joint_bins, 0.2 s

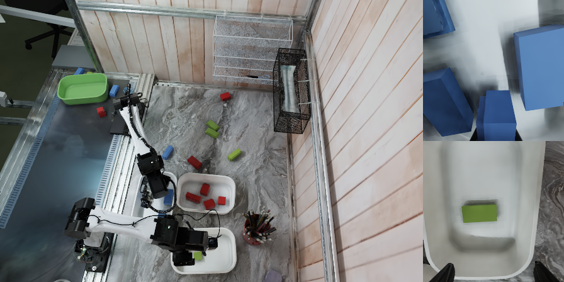R joints -2 98 83 -62 1 -9, 363 -321 141, 22 -2 -98, 12 -99 4, 73. L joints -62 125 99 -65 0 43, 194 -61 46, -1 2 -100, -97 26 1, 23. Camera 451 -510 1233, -4 51 -86, 100 8 0

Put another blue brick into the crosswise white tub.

128 128 128 128 128 128 197 128 131 129 127 127 128 21
